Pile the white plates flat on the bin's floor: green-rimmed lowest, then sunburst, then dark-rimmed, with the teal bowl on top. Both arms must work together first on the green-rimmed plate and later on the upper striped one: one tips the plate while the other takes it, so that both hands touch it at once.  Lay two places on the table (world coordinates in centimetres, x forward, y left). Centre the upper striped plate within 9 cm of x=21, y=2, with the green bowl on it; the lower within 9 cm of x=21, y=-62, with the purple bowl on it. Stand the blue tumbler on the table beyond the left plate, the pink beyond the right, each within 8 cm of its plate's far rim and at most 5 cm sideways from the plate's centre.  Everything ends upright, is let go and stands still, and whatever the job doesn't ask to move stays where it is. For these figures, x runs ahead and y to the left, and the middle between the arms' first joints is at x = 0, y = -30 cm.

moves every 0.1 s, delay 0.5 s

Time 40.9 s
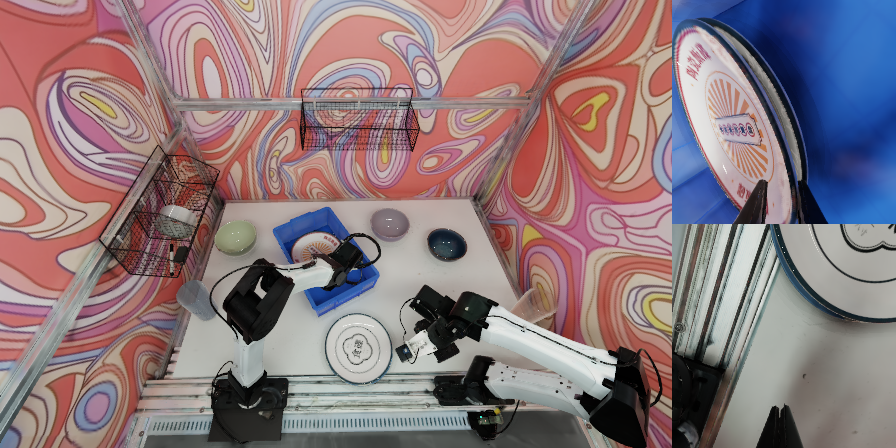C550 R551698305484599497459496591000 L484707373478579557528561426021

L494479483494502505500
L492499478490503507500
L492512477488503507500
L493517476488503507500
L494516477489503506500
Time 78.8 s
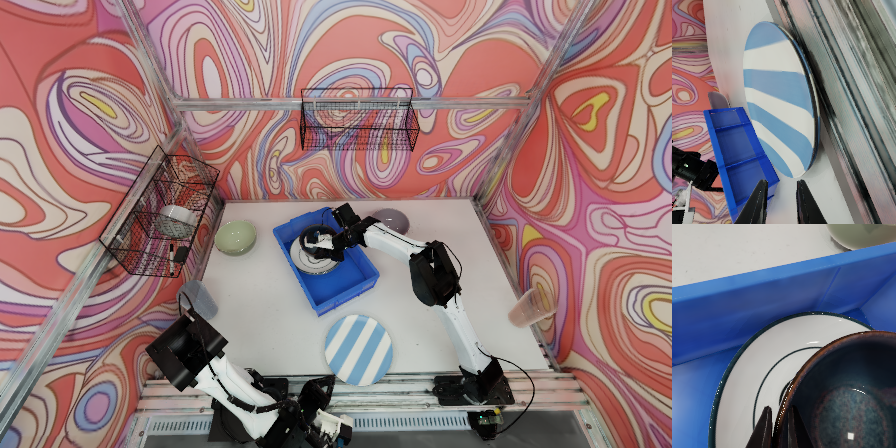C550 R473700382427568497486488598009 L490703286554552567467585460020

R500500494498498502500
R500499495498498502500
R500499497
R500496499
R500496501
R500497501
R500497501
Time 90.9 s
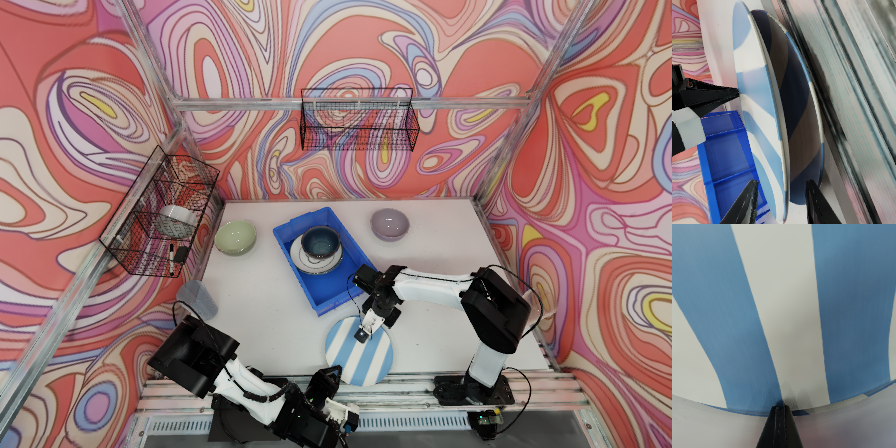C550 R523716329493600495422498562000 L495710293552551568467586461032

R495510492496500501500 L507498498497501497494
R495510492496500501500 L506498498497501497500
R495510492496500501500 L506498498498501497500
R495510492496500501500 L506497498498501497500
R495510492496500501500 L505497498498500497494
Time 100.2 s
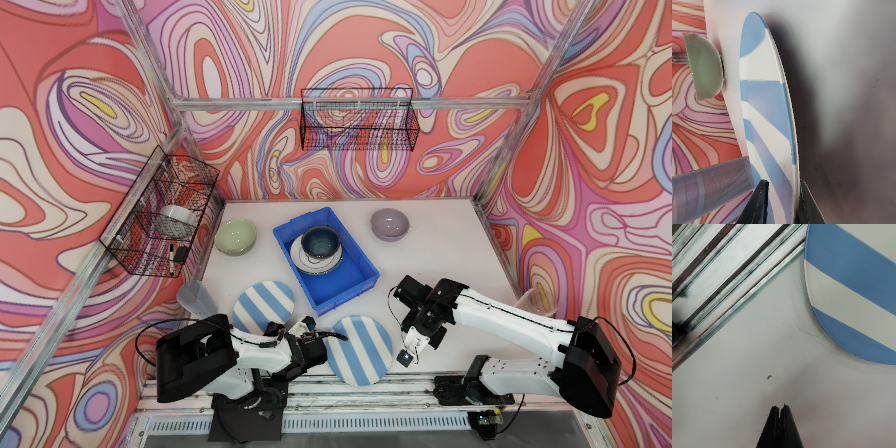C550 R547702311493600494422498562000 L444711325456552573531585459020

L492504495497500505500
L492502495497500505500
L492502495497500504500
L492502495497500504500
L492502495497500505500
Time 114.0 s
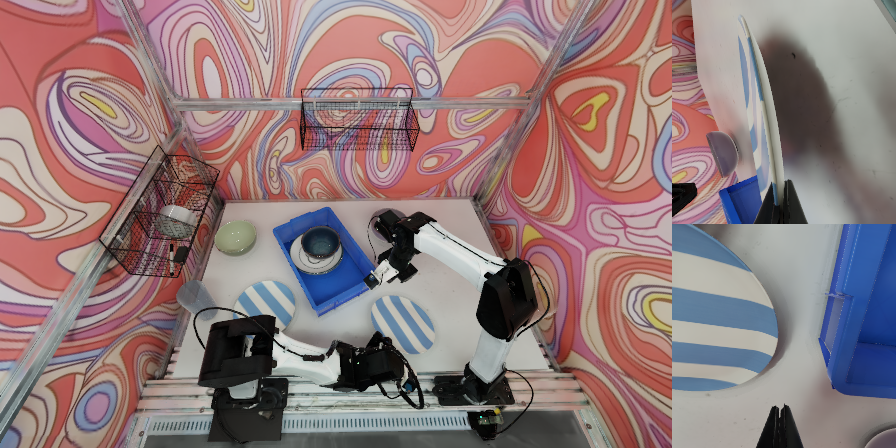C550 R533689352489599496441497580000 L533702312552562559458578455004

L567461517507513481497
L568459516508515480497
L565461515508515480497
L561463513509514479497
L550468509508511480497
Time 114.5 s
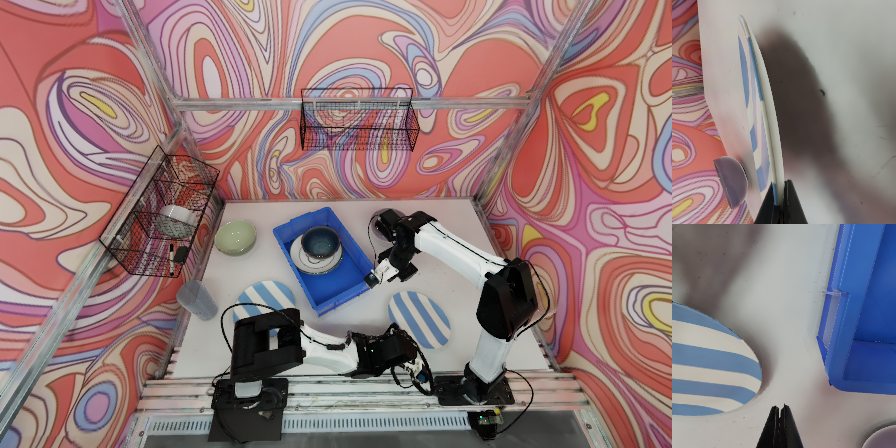C550 R533689352489599496441497580000 L546704318558560555455580459004

L542471505507509481497
L532475502505507483497
L526480500503505486497
L520485498502504489497
L516490497501504493497
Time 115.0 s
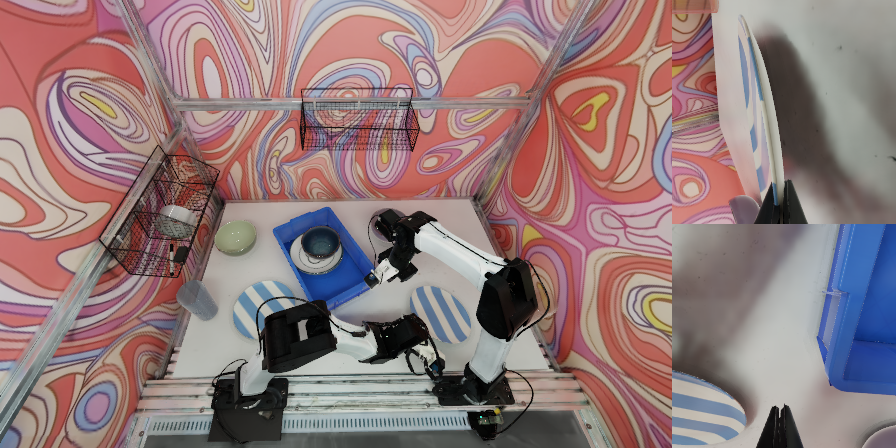C550 R533689352489599496441497581000 L561708325568556548454583469004

L514490496500504494497
L512492496500503495497
L511494495499503496497
L511494495499503496497
L511494495499503496497
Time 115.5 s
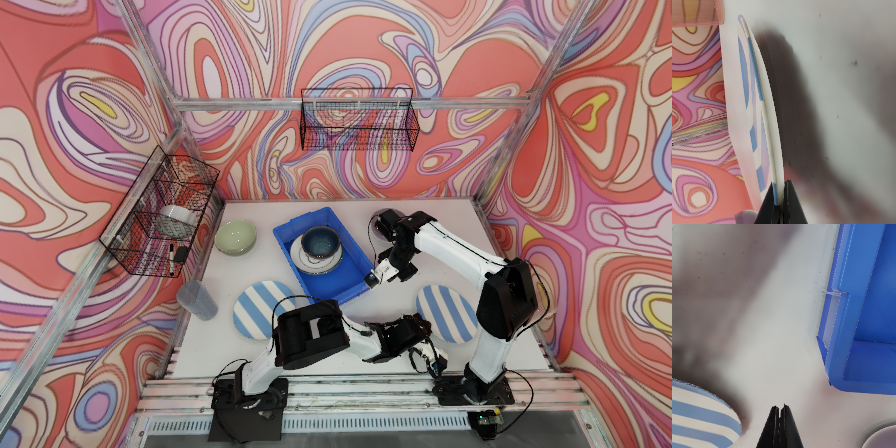C550 R533689352489599496441497581000 L564710325571551547456586473004

L510496495499503496517
L510499495499503497517
L509502494499503498513
L509500495499503497500
L508498495499503497500
L508498495499503497500
L508499495499503497500
L507500494499503498500
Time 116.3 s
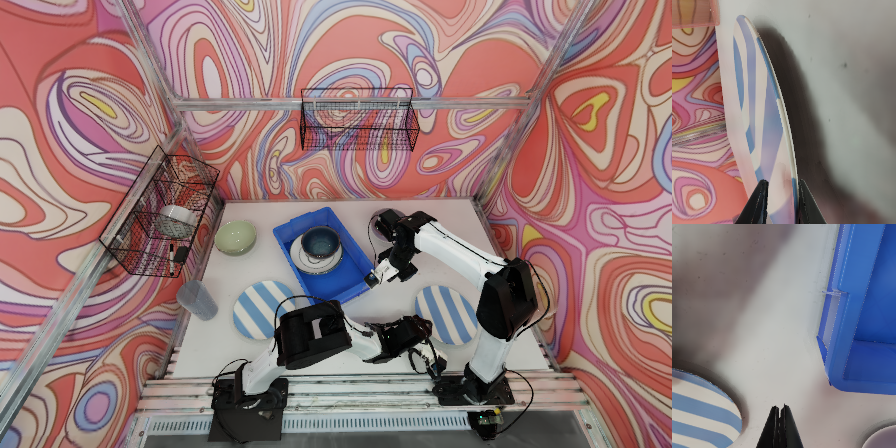C550 R533689352489599496441497581000 L564713325571553547455585473020

L507499495499503497500
L508496495499503497500
L508495495499503497500
L508495495499503497500
L508495496499503497500
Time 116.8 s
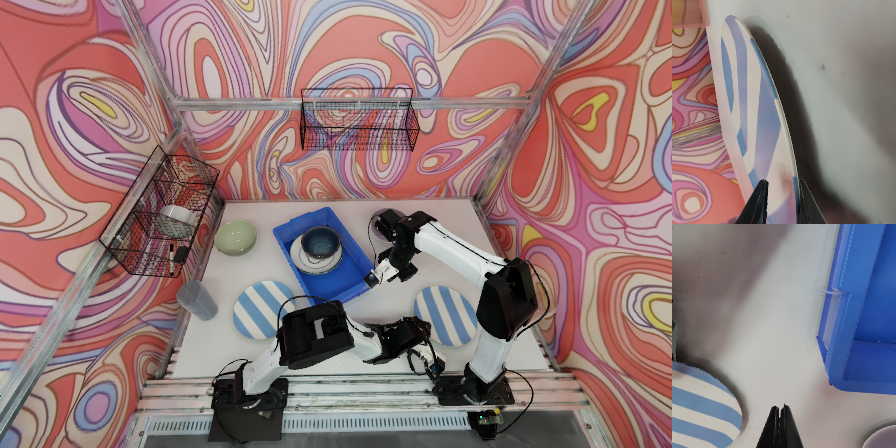C550 R533689353489599496441497581000 L564715325570554546453584472020

L508495495499503497500
L507495496499502497500
L506494498500501497500
L506494499500501497500
L506493500500500497500
L505494500501500497500
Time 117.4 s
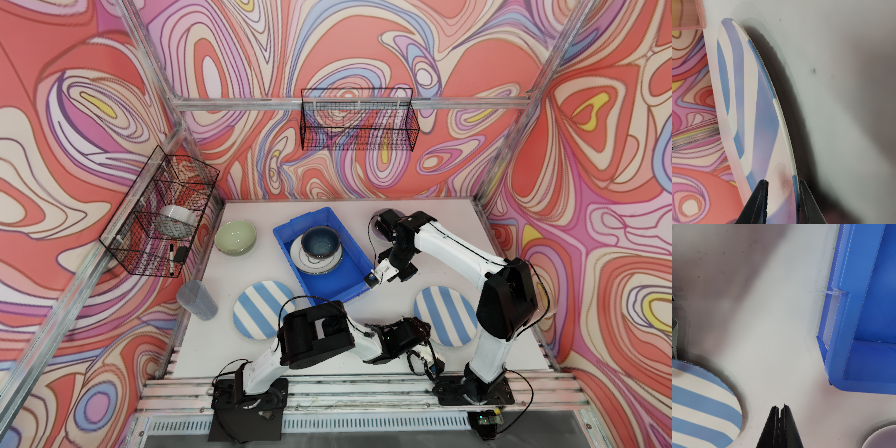C550 R533689353489599496441497581000 L564715324571555545453584472020

L504494501501500497500
L502495501
L501498501
hold
hold
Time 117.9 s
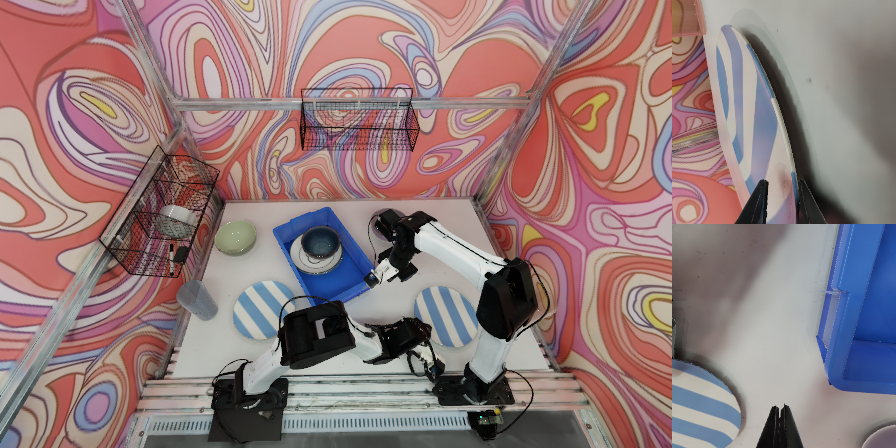C550 R533689353489599496441497581000 L565715324572554544453584472020

hold
hold
R501500504499503500500 L497499499
R501501509499506501500 L495497498
R503503520499512502500 L489493495
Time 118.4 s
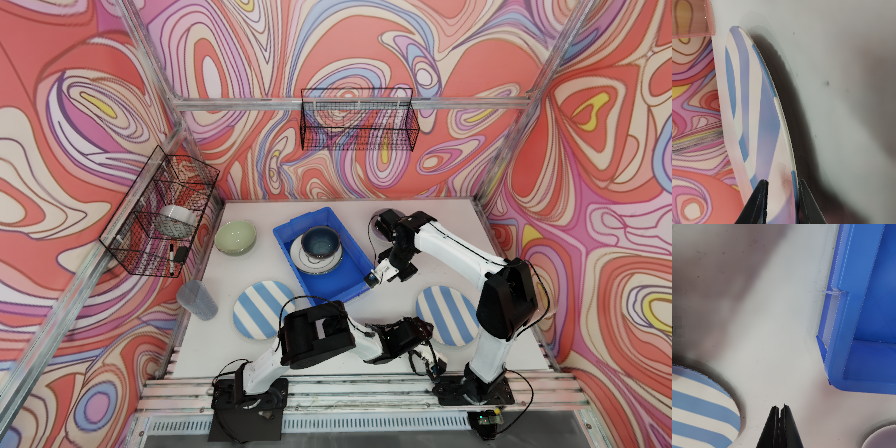C550 R533689353489599496441497581000 L565714324573553544455585473020

R504504526498518504500 L483489492
R504505534498522506500 L478486489
R503505537498524507500 L479477487
R501505539497525509500 L483471490500499499500
R499505539497526510500 L483472494499498500500
R499504539497525511540 L477475503495495503500
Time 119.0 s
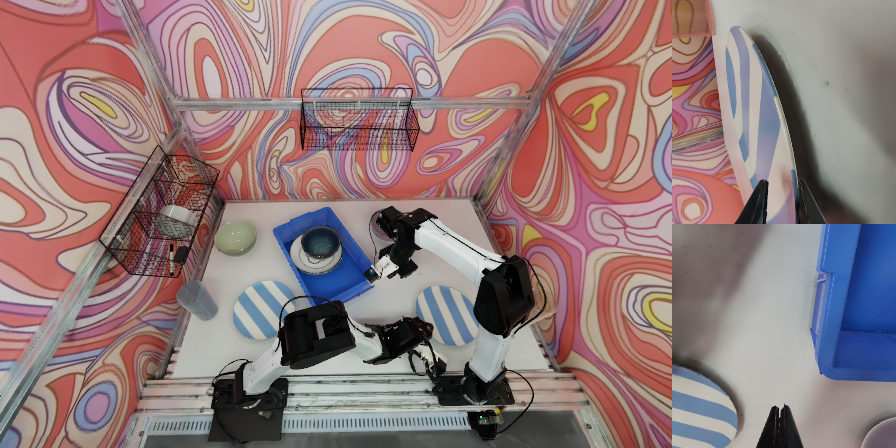C550 R535690358488599497448496586000 L564715324572554544454584473020

R499504538498525512540 L469481509492493507500
R499503539498525512525 L460489516488490510500
R499503539498524513500 L453495522486488511500
R498503541498524513500 L450499522484488511500
R498504540498523514500 L449501519483488511500
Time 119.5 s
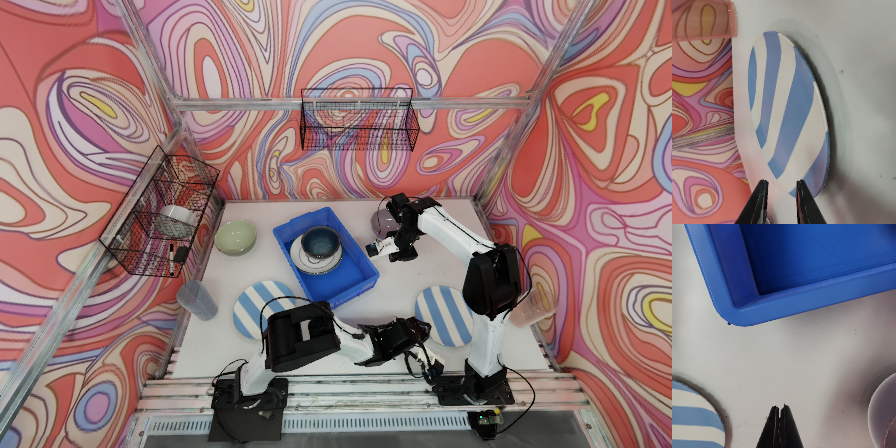C550 R539693376482598501478495597014 L561703321575548544459588474020

R498503539499522514500 L450501515483488510520
R498502537499521514500 L450500514483488509520
R496500530499516512500 L450499513483487508511
R494498523500512511500 L450497513483487507500
R492497512500507509500 L451495513483486506500
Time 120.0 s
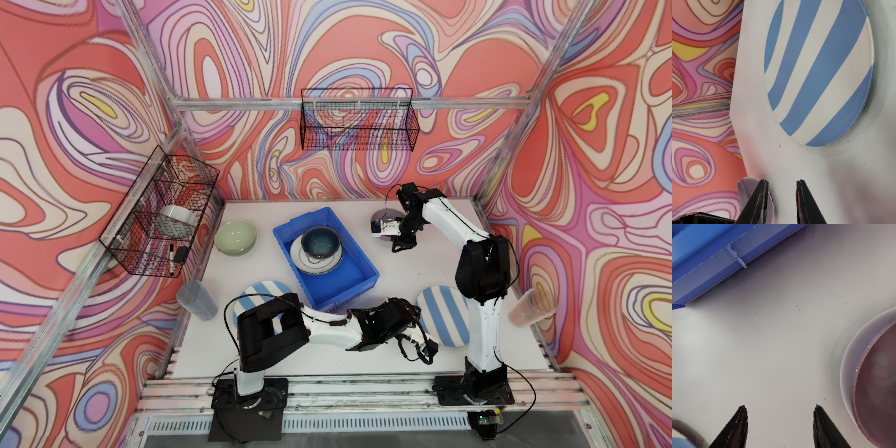C550 R542695393473596507510495599039 L550693332567555549462583459020

R491497505500504507500 L452493513483486505500
R491497503500502506500 L452493512483485505500
R492497502500501505500 L451494510483485505500
R492497502500500505500 L451496509483484505500
R492497502500500505500 L450498508483484505500
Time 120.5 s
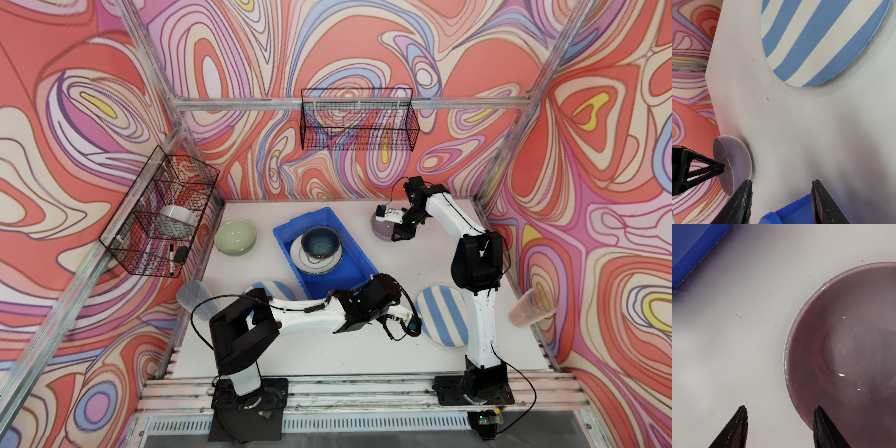C550 R545697404467593513530498595039 L535689341557565551468574440040

R493498502501500504500 L449500508483483505500
R495499502 L448502507483483504500
R497500501 L448503506483483504500
L448503506483482504500
R500501498 L449503505483482504500
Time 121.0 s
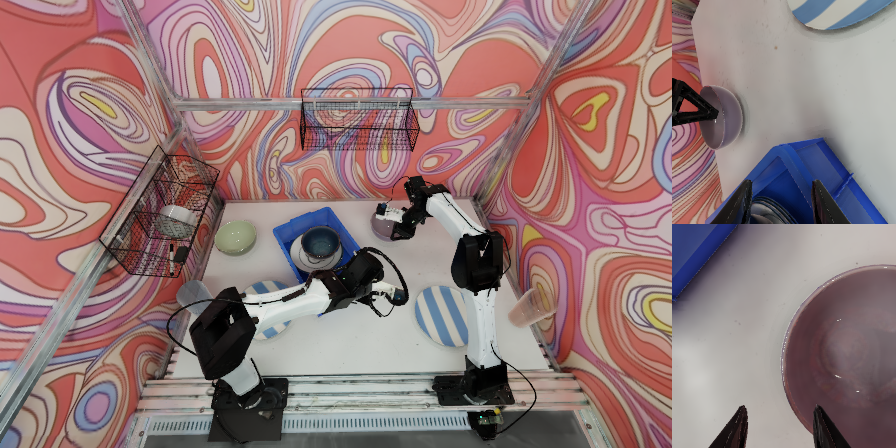C550 R544696404464592513532499595039 L521683351546572552483565426040

R500501498 L450504504483482503500
R500502498 L449507502482482504500
R501502498 L450510501482481504500
R501501498 L450512501482481504500
L451516500481481503500
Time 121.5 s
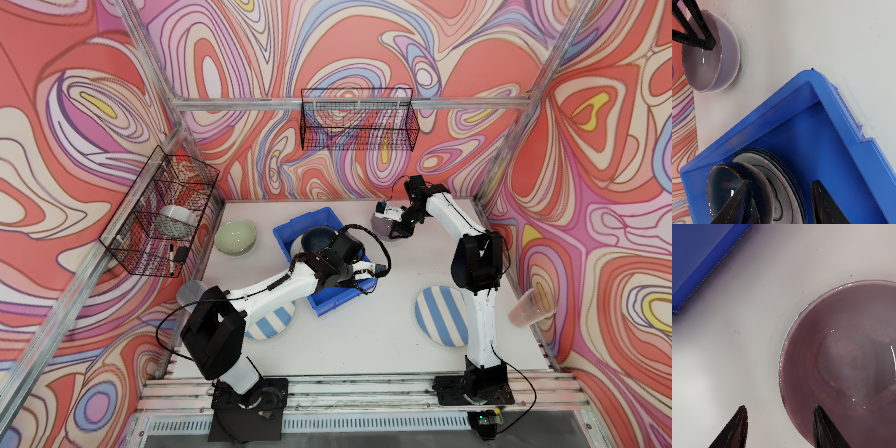C550 R542696405462591514532499595039 L505681361533579552502554416040

L451519499480481503500
L451519499480481503500
L453517498481481502500
L453516497481481501500
L454516496481481501500
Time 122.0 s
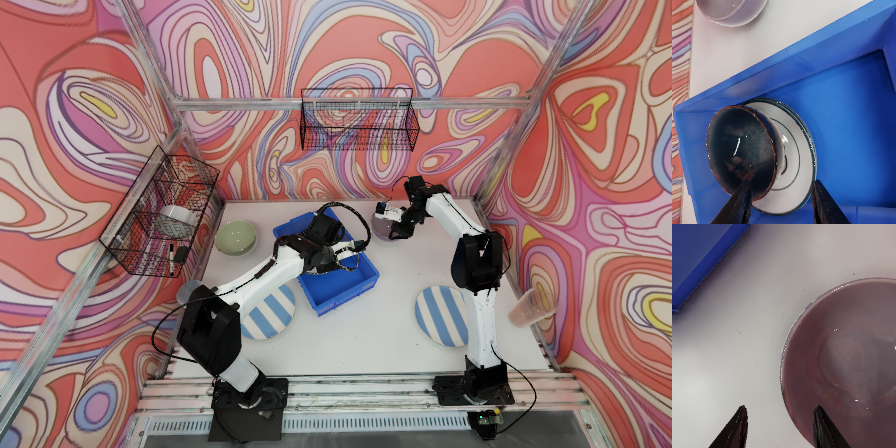C550 R542696405462591514532499595039 L488678371522584550525545414040

L455516496482480500500
L456516495482481499500
L456517494482481499500
L456516494483481498500
L457517494483481497500
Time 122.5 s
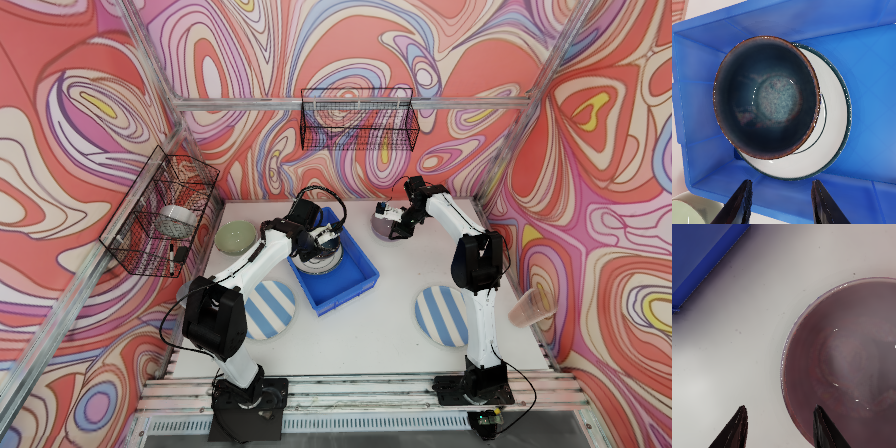C550 R542697405462591514532499595039 L470679380511589545548535419040

L459517493483481497500
L460518494483481496500
L461519493484482496500
L461520492484482495500
L463521492485482495500
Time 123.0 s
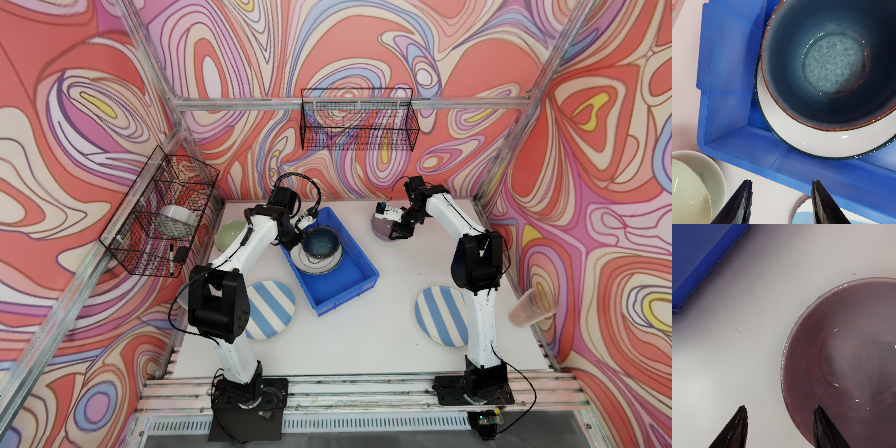C550 R542697405462591514532499595039 L453681388503592539568527432040

L464521493486482494500
L467522493486483494500
L471521491486485494500
L478519488487488495500
L484518484487490495500
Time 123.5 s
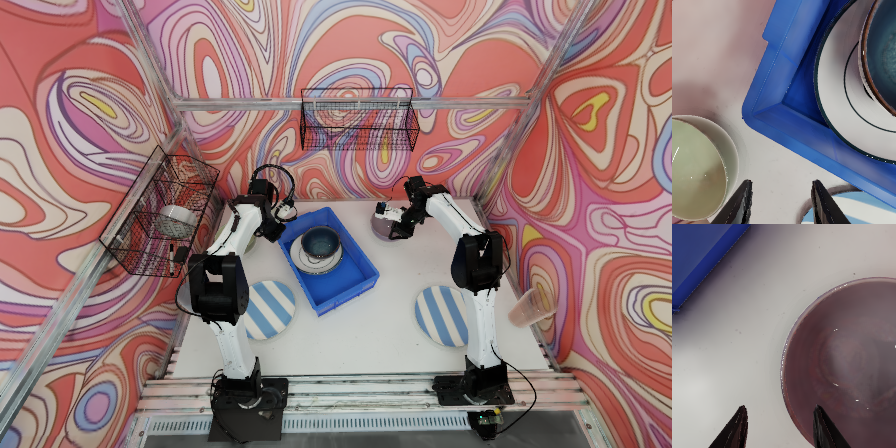C550 R542697405462591514532499595039 L436684396499594534584519450040

L488516483488492495500
L490516483489493495500
L491516482489494496500
L493515481488495496500
L496514482489496496500
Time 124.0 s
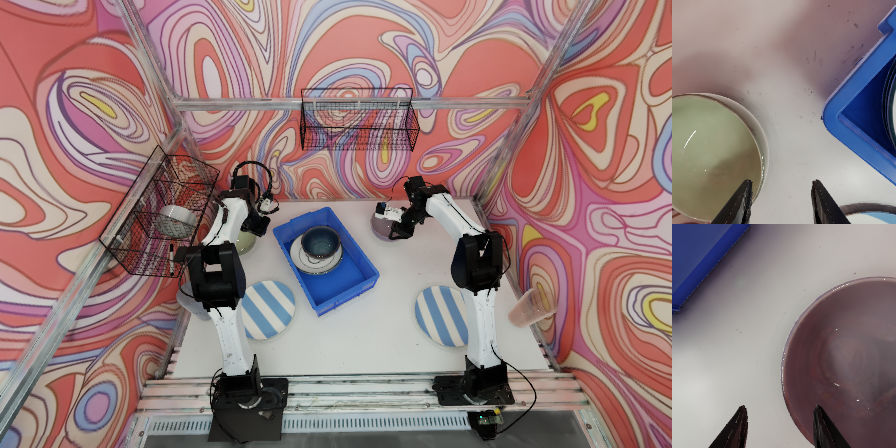C550 R542697404462591513532499595039 L423688402497595531593515466040

L497514482489496496500
L497515480489496496500
L495514481489496496500
L496514480489496496500
L499513480489497496500
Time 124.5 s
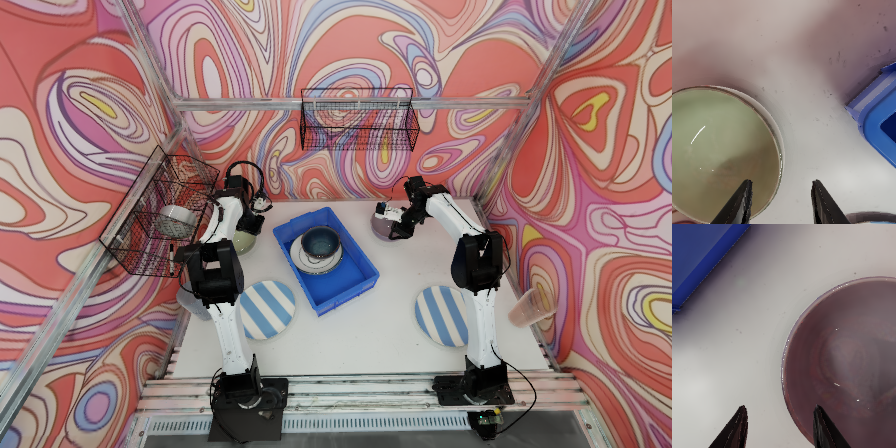C550 R542697404462591513532499595039 L418689404497595531595513472040

L502513478489498497500
L504512478489499497500
L504512478489499497500
L504512478489500497500
L503511479489500497500
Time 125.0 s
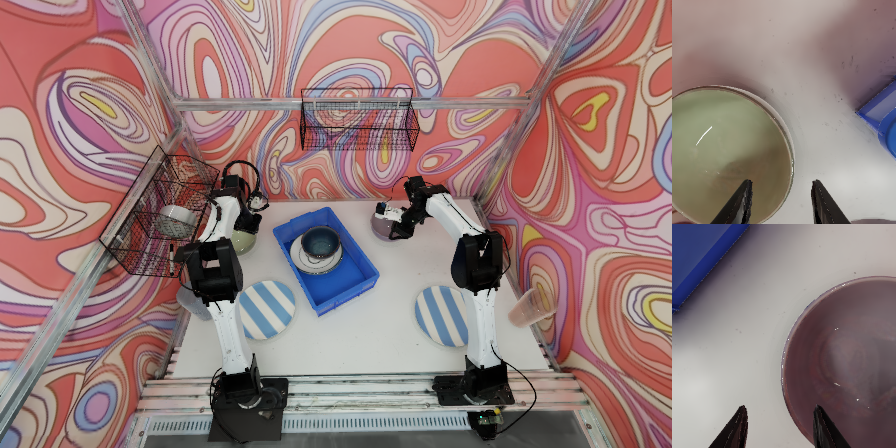C550 R542697404462592514532499595039 L415690405496595531596512476040

L503510482491500498500
L502507486493500498500
L500503491496500499500
L500501495
L500501498
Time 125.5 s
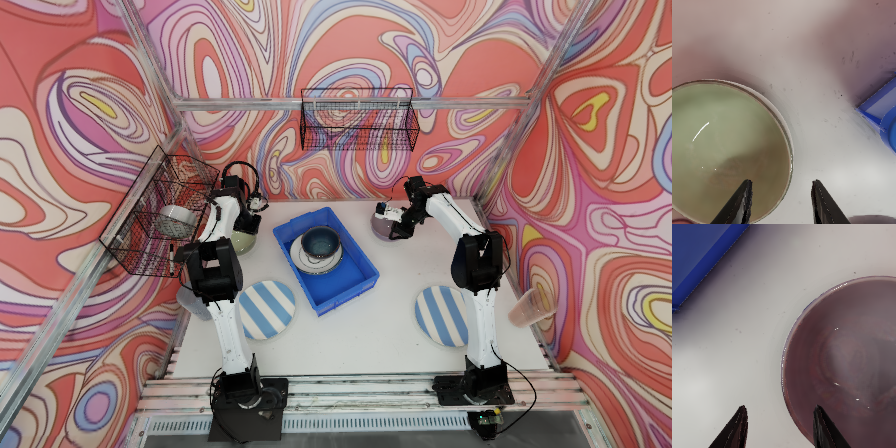C550 R542697404462592514532499595039 L416691403498596527597509476040

hold
hold
hold
R499503501 L500503502
R497505501 L499506503
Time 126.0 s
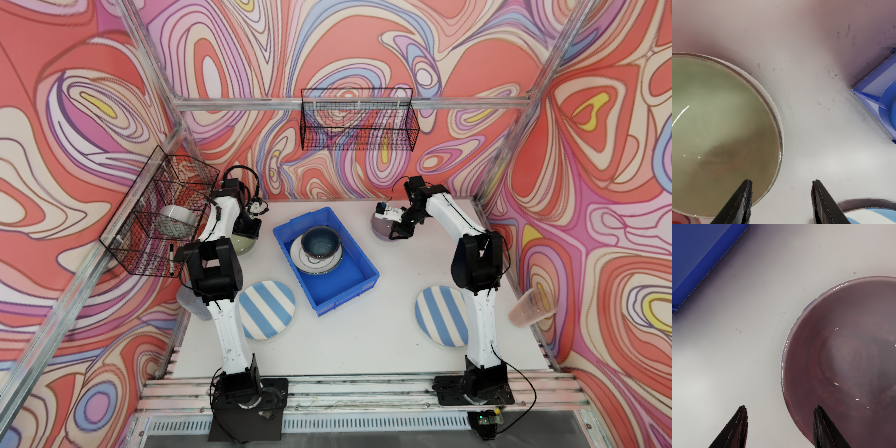C550 R542696404462592514532499595039 L416693399499598521597506476040

R494512503 L499513505
R492518506 L499521507
R489523507 L499527508
R487527507 L499528508
R487529506 L499524508
R490526506 L500515507
R492527506 L500511506
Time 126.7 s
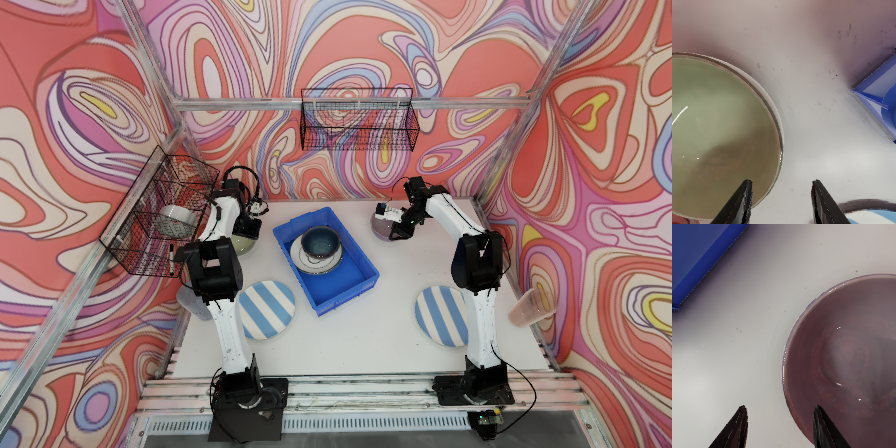C550 R543698404462592514532499595039 L416695400499598521597506476040

R493529505 L500510506
R493532504497501499500 L500513505
R492534502496500499500 L500515503
R493533502496500499500 L501515502
R493532502496500499500 L501513503
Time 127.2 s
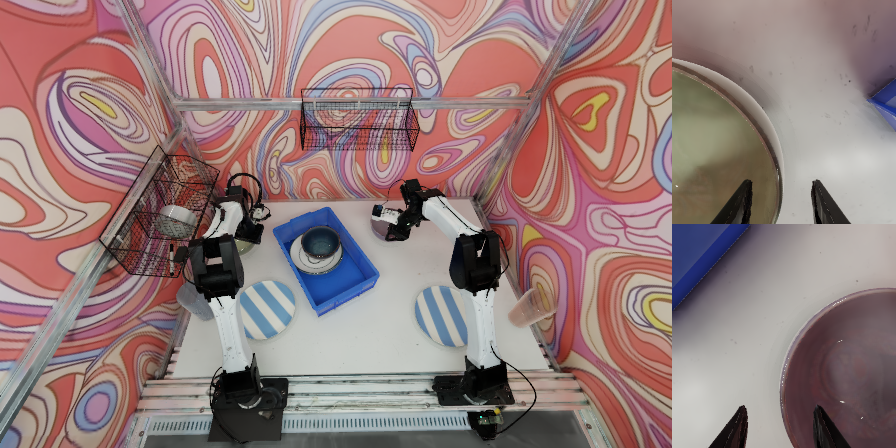C550 R540699406461591517532496595039 L416703401499598521597506476040

R494531502496501499500 L501511503
R494529501496501499500 L501509503
R495528500496501499500 L501507501
R495526500496500499461 L501505501500500500460
R496526500496500499461 L501505501500500500460
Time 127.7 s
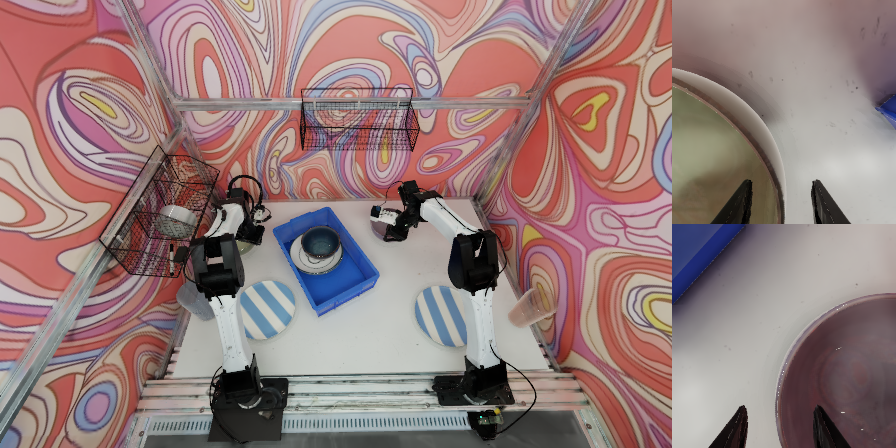C550 R538702407462591517532496595039 L416706402499598521597506476040

R496525501496500500483 L501505500500500500483
R496525501496500500495 L501505500500500500493
R497524500496500500495 L501505500500500500493
R497524500496500499495 L501505500500500500493
R498524499496500499495 L501505500
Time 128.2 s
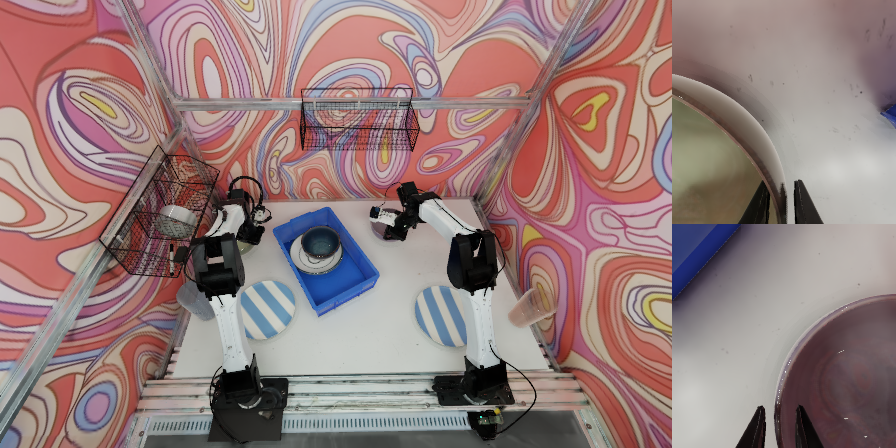C550 R538703407462591517532496595005 L415707403499598521597506476009

R498524499496500499495 L501505500
R498524499496500499495 L501505500
R498524499496500499495 L501505500
R498524499496500499495 L501504500
R498524499496500499495 L501504500
R498524499496500499495 L501505500
R498524499496500499495 L501505500
R498522500497499499495 L500503501
R497520501 L499501501500500501493
R498514501499501499495 L500495500501500502493
R498507501501502498495 L501489499502499504493
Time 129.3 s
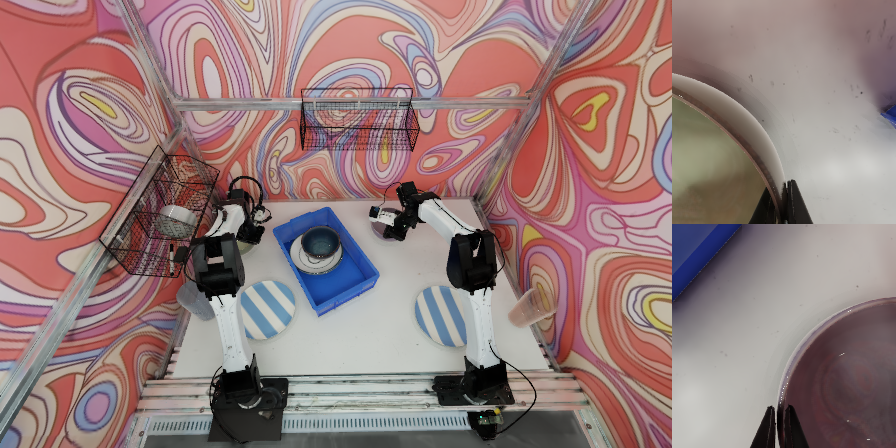C550 R538703407462591518533496594005 L415707403499598521597506476008

R502498495503507496495 L504480491503498507493
R506488487504511493495 L508471483503496509493
R513481477503517491495 L513465472502495510493
R518473471501522491495 L516458466501494509493
R522470468501525492495 L516455465503493509493
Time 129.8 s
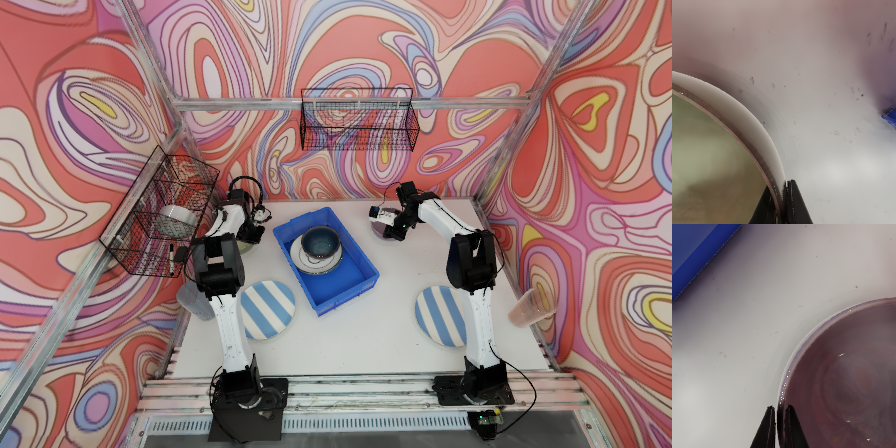C550 R537703408462591518534495594005 L415707403499597522597507476008

R523467471504527494495 L513452468505492509493
R522466473506529496495 L510452470507491509493
R521466475507530498495 L510454470507490508493
R518465479509530500495 L510459468507490507493
R517466481510530501495 L511463466507490506493
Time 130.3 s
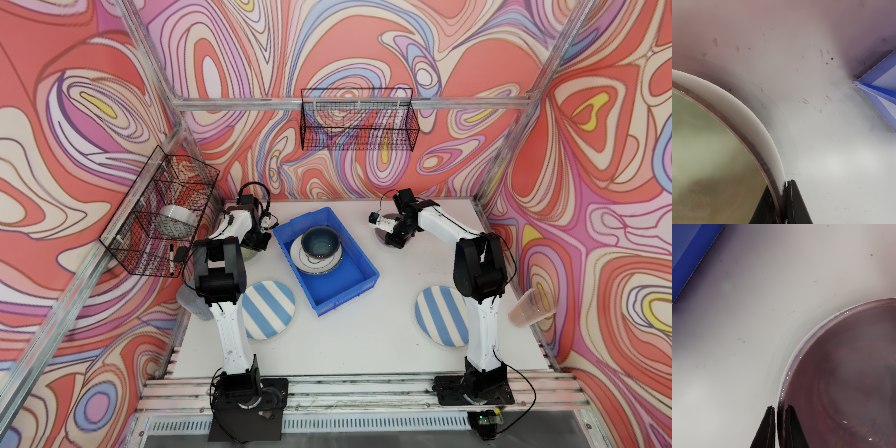C550 R541703396475594521548494587005 L423707392494598516597510478008

R517469481511530501495 L512466465507491505493
R517472480512530501495 L512467465507491505493
R518474479512530502495 L512469466507491504493
R518475478512531502495 L511471466508491503493
R519476479513531502495 L511473465508492503493
